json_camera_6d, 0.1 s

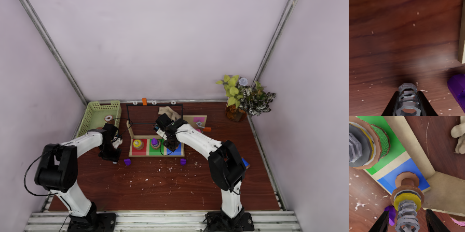R -1 141 898, 2 34 94, 57 -78 27, 49. L -331 242 934, 0 64 77, 98 17 -14, 25. Camera 900, -1 -63 -77
{"right": {"position": [-0.001, 0.141, 0.898], "rotation": [-0.821, -0.533, 0.206, 0.571, -0.775, 0.271], "gripper": 0.049}, "left": {"position": [-0.331, 0.242, 0.934], "rotation": [0.219, -0.753, 0.621, 0.976, 0.168, -0.140], "gripper": 0.025}}

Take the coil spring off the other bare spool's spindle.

{"right": {"position": [-0.002, 0.141, 0.898], "rotation": [-0.821, -0.533, 0.205, 0.571, -0.775, 0.271], "gripper": 0.045}, "left": {"position": [-0.331, 0.242, 0.934], "rotation": [0.219, -0.753, 0.620, 0.976, 0.168, -0.140], "gripper": 0.000}}
